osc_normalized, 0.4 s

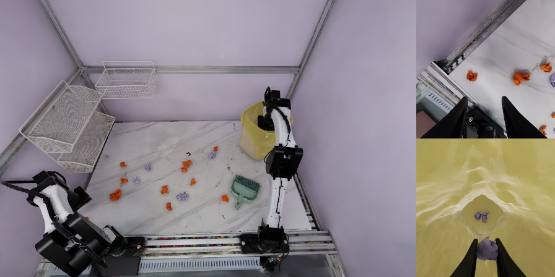R 510 -379 187, 31 -9 -95, -11 -99 6, 26. L 141 470 120, 13 15 -98, 74 -67 0, 52. Camera -130 -48 897, 63 -3 -78, -3 -100 2

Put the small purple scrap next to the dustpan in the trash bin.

[-0.018, -0.013, -0.308, -0.002, 0.140, -0.021, 0.52, 0.000, 0.000, 0.000, 0.000, 0.000, 0.000, -0.12]
